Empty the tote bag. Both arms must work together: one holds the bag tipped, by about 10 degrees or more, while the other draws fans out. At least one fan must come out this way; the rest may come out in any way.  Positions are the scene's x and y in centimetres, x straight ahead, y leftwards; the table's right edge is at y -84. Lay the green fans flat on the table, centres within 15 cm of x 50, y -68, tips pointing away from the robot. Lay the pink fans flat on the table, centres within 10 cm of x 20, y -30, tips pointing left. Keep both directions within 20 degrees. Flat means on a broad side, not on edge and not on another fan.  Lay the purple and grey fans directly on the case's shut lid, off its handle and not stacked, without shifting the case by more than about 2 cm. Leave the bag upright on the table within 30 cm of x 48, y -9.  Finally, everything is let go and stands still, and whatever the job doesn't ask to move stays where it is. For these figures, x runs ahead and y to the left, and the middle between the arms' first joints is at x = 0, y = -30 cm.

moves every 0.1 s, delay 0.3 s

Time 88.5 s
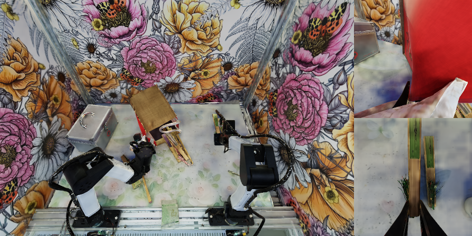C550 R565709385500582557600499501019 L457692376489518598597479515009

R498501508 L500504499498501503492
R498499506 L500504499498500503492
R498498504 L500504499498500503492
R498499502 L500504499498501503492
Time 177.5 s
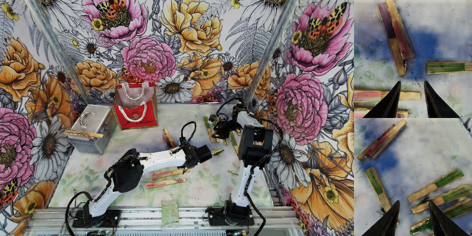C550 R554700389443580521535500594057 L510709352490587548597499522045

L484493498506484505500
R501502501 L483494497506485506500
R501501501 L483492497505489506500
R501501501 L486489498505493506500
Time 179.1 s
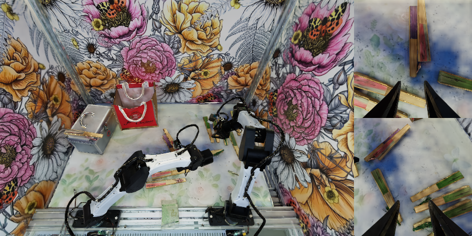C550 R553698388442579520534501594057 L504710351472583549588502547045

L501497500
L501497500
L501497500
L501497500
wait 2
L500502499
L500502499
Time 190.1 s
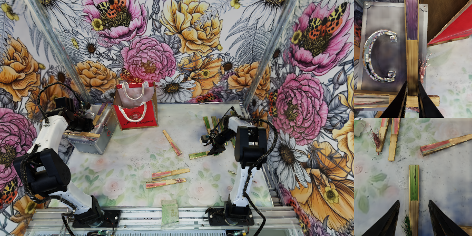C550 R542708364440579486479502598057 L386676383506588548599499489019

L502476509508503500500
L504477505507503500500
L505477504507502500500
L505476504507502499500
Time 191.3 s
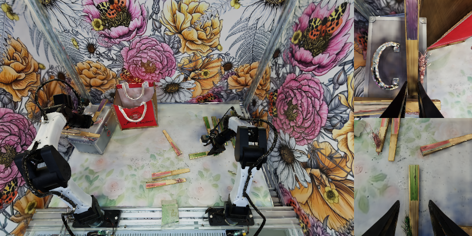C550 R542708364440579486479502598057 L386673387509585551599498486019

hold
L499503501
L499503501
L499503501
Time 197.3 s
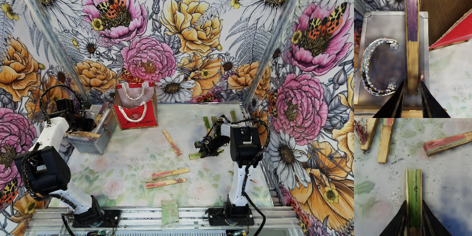C550 R534719362441579487479501598028 L386678387508584554599499486030

R510456533503516500500 L515473480496498499512
R512469532501518500500 L525490468494496498512
R512478532500519500500 L533503460493494498508
R507483524500514500500 L522509469493494499500
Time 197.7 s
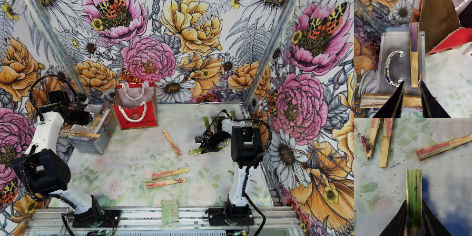C550 R535711367440579489484501599028 L385664388507581558599501487033

R507486528501514500500 L518511472494492500512
R509489532501515500500 L517513472494491501512
R511490539502518500500 L523515466493491501507
R510491532503514500500 L516509476495493501500
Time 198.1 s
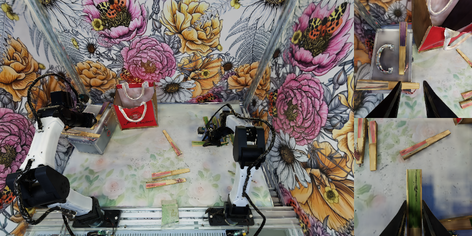C550 R538706375439579498500503600028 L395658379508581558599499488045

R510491533503515500500 L517511480496491501506
R510490536503516500500 L521518482495490502506
R512490543504518500500 L530524479494490502500
R515490546504519499500 L533523485496489502500
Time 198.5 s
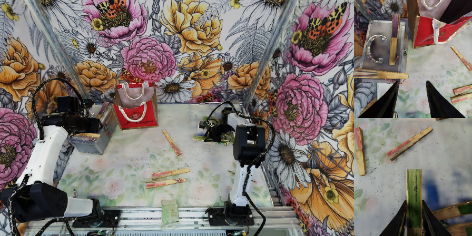C550 R541705382440580506515504599028 L404658370506582557600498493055

R516490546504520499500 L529522490497487502500
R516490546504520498500 L528524495497486503500
R514491535504515498500 L515520500498487503500
R515492536504516497500 L515520501499487503500
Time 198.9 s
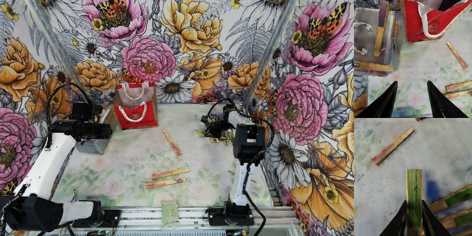C550 R543704391441579515530505595028 L417662364505584554600497496059

R518493538504517496500 L519522501499486504500
R521493543504519496500 L528527500498487504500
R518493537505515496500 L519524501498489504500
R519492537505516496500 L516525502498488504500
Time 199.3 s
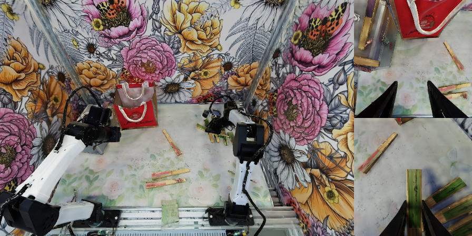C550 R546704399443579523544507589028 L426665362501585553600496504059

R520492539504517496500 L519524501499487505500
R522491545505519496500 L529527499499488505500
R519491538505515496500 L520523500499490505500
R520491537505516496500 L517521502500488505500
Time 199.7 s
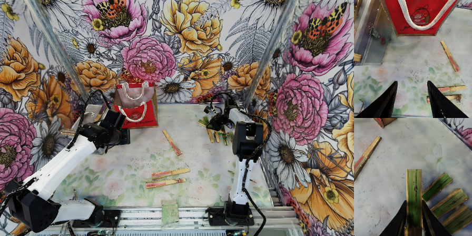C550 R549705407447580529557507582028 L436670360499585552599496510059

R521490539505518495500 L519519502501488505500
R523489545506520495500 L529521501501488505500
R520489537506516495500 L521516502501491505500
R520489537506516496500 L519515503502489505500
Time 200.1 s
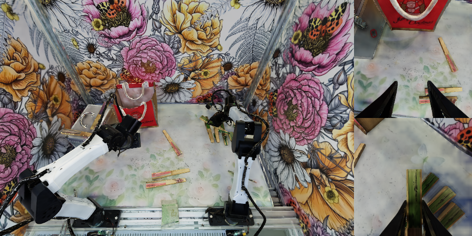C550 R552705415452580535568508573028 L447675358495587550599496515059

R522489539506518496500 L521516503502489505500
R524489545506520496500 L528520503501489506500
R521489536506516495500 L519519501500492507500
R524490532506517495500 L515521505500491507500
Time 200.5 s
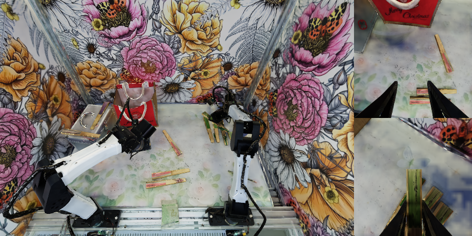C550 R556706423459581541577507563028 L457680358493587549598496521059

R527491529505518495500 L515522509501490507500
R532491534506520495500 L523526514501489508500
R528490529507516496500 L515524509500492508500
R531492524506516496500 L513525509500492508500
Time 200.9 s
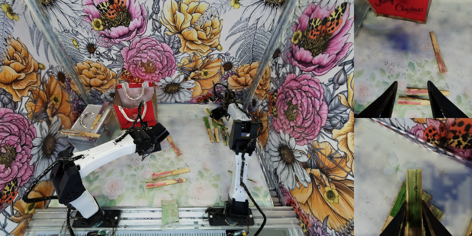C550 R560707430466582546586507551028 L468684358491588548596495527059

R533492522506517495500 L513525512501492508500
R536493524507518495500 L522528517501492508500
R530491523507514495500 L514526511500494509500
R532490523508515495500 L512528510500494509500
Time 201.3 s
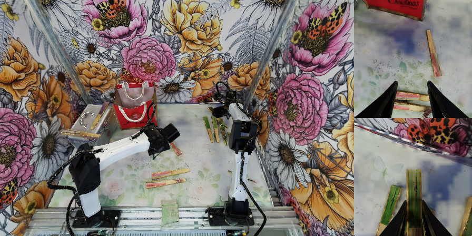C550 R566709434473583549592507539028 L477689361488588546594495534059

R534489524508516495500 L512527511500493509500
R538490524508518494500 L520531515500492509500
R532489523508514494500 L511529509500494510500
R533490522508515494500 L508531506499494511500
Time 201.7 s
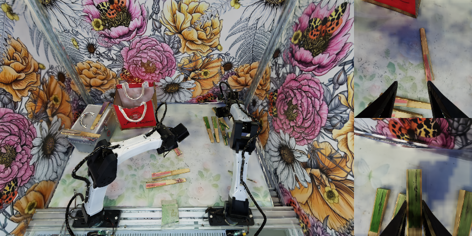C550 R572711436480584551596507527028 L486695366487588545592493539059

R534490523508516494500 L508531507499493511500
R538490524508518494500 L518533513499493510500
R532488522508515494500 L508531507499495511500
R525485518508511495500 L493527498498497513500
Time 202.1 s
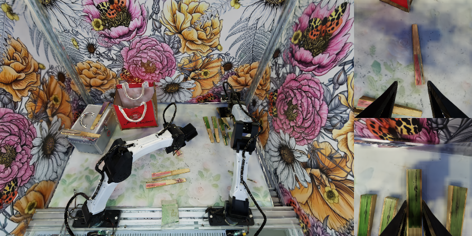C550 R579714438487584552599506515028 L496700371486588544589492544059

R518483515508507495500 L481519493497498514500
R513493515508504495500 L482514496499498512500
R512505515508503494500 L485513498500499511500
R511510515508503494500 L486515499500499511500
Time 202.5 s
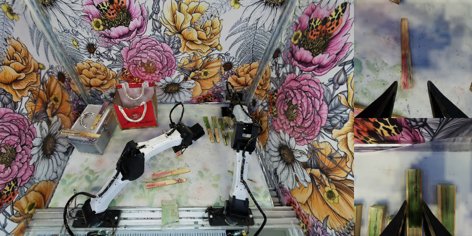C550 R585716440494584553600505504028 L503705374484589543587492548059

R511511512506503495500 L488514499500500510500
R511503513507503495500 L491512499499500508500
R510501510505503495500 L496504499500500504500
R510500508504503495514
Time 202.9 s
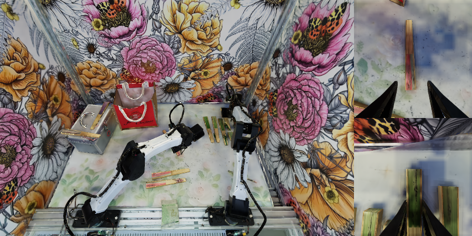C550 R585719441494583555600505503028 L501707374479588543587497549059

R509500507503503495511 L501496500
R510500507503503495506 L502497500
R510500507503503495500 L501498500
R509500506503503496500 L501498500
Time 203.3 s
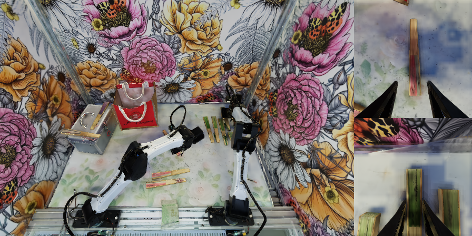C550 R586719442495582557600504504036 L499709373474587542587502549059

R506500505502502497500 L501498500
R504487503 L501498500
R502474502 L501498501
R500460499 L501498501
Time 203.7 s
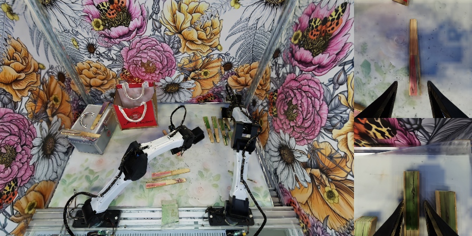C550 R587719444498581559600501502039 L499709373474587542587502549059

R499447498 L501498500
R498452497 L501498501
R495452484503500501500 L501498500
R491451472505500501500
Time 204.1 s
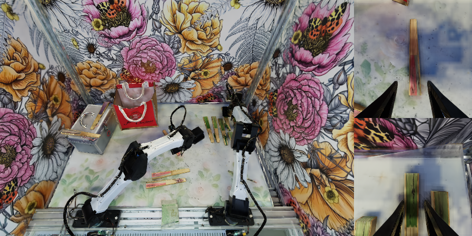C550 R588716444500581558600499501039 L499709373474587542587502549059

R489448462506500501500
R490433471513499499500
R491427478517499498500
R491432477517499499500
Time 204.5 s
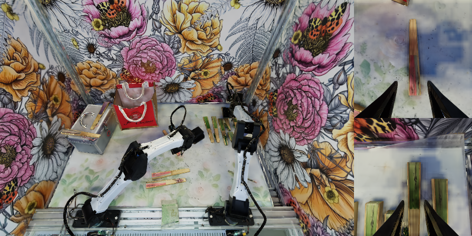C550 R586715435499585552600501500039 L499709373474587543587502549059

R494445487515499499500
R493453484513499500500
R492457479513499500500
R489458467511499500500
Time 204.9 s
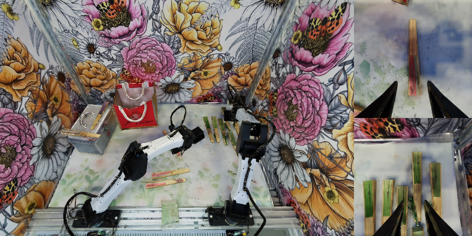C550 R584705423500583556600500500039 L499709373474587543587502549059

R491455480512499500500
R492452483514499500500
R492455479514499500500
R489461465512499501500
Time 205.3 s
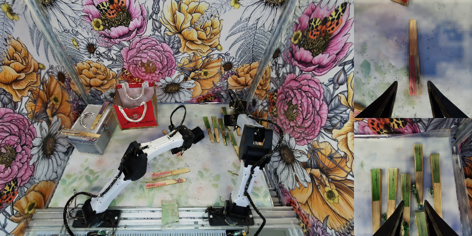C550 R582702412500581558600500499039 L499709373474587543587501549059

R491463477511499501500
R491460480512498500500
R490462477512498500500
R487465465511498501500
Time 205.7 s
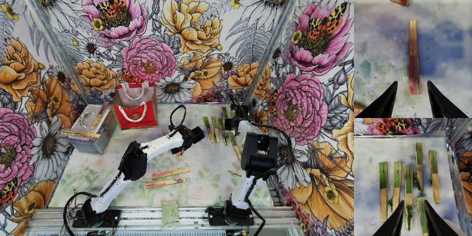C550 R580698402501578562600499499039 L499709373474587543587501549059

R490466475510498501500
R490465478511498501500
R489467474511498501500
R486471462510498502500
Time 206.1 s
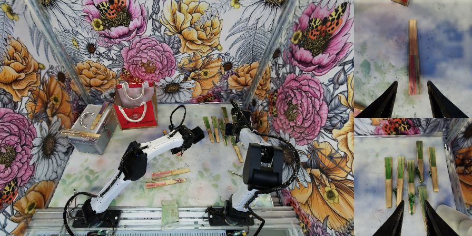C550 R578694392502576565600499499039 L499709373475587543587501549059

R489471474509498502500
R489470475509497501500
R488475470508497502500
R486479461507497502500
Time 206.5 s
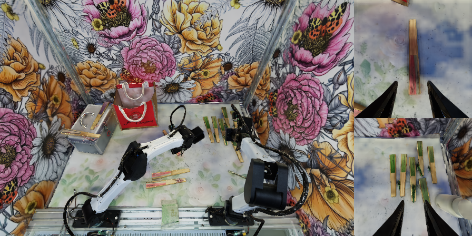C550 R576689382502572569600498498039 L499709373475587543587501549059

R487479469506497502500
R489480475506498502500
R490485477504498502500
R490488475503498502500
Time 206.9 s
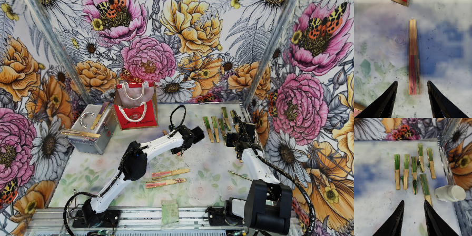C550 R574685373502568573600498499039 L499709373475587543587501549059

R491487478504498502500
R491487482504498502500
R492489484503498502500
R492489486503498502500
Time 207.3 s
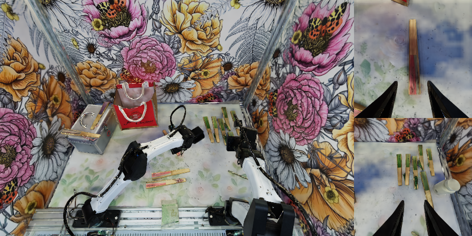C550 R573682367502566575600498499039 L499709373475587543587501549059

R492490487503497502500
R492490487503497502500
R492490487503497502500
R493490490503498502500
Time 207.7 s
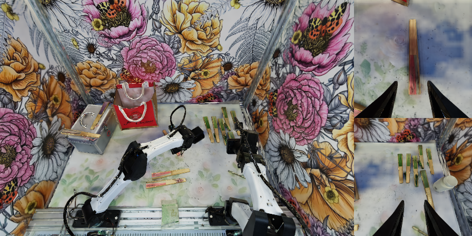C550 R572681363502565576600498498039 L499709373475587543587501549059

R494491493503498501500
R494492495503498501500
R495492496503498501500
R495491496503498501500
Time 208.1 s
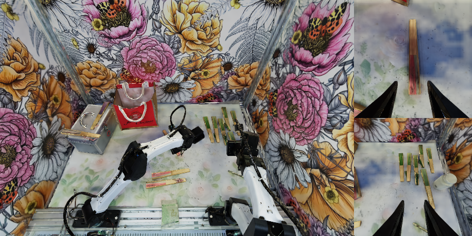C550 R571681361502565576600499499039 L499709373475587543587501549059

R496490496503498501500
R495492497503498501500
R496495498
R497498499
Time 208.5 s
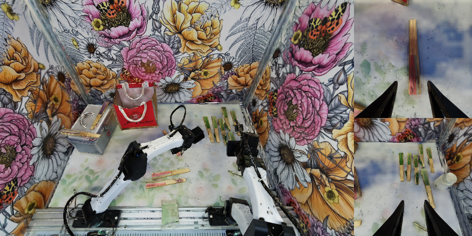C550 R571680360502565576600499499039 L499709373475587543587501549059

hold
hold
hold
hold
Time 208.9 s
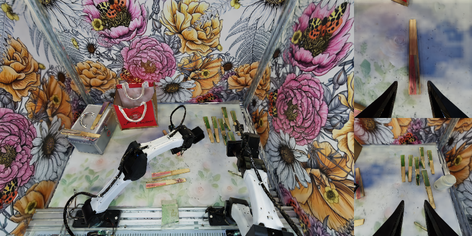C550 R570679359500563578600499500039 L499709373475587543587501549059

hold
L499511504500499500500
L498519507500498500500
L498524509
L499522508500498500500
L496523511
L494523512
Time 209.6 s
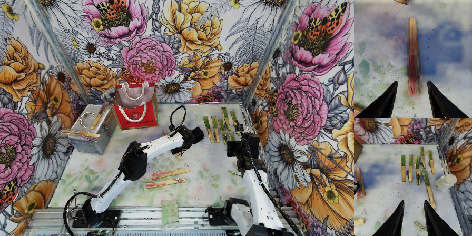C550 R570679359500563577600500500039 L499710373475587543587501549059

L492526511498498502500
L494524508498499503500
L496525505498500503500
L498525503498500503500
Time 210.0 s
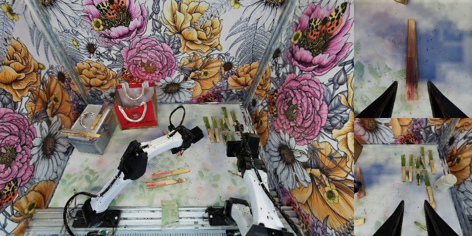C550 R570679359500563577600500500039 L499711376476587544586498551059

L498523502
L497524502498501503500
L497523501498501502500
L497523501498501502500
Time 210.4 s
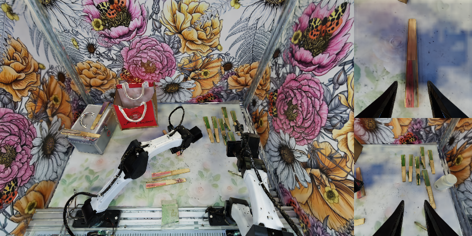C550 R570679359500563577600500500039 L498714377475587543585498552059

L498520502
L499516503499501502495
L499514503499501502495
L498514502498501502492
